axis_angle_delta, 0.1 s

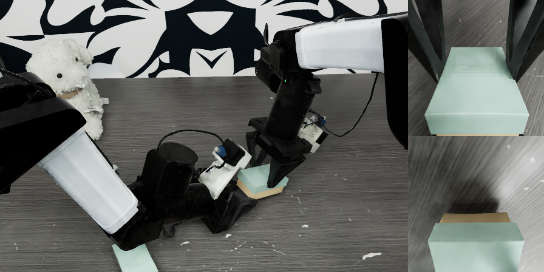R 344 -104 56, -19 26 -95, -84 -54 2, 50. L 316 -62 28, 49 -76 -43, -84 -55 0, 46. Camera -138 -25 570, 75 5 -66, 3 -100 -4

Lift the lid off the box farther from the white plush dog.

right position: 0.6 -1.3 2.8; rotation: -0.75 -0.66 0.04 1.2; gripper: 4.7
left position: -0.2 0.0 -0.1; rotation: 0.05 0.33 -0.94 0.5; gripper: 4.4
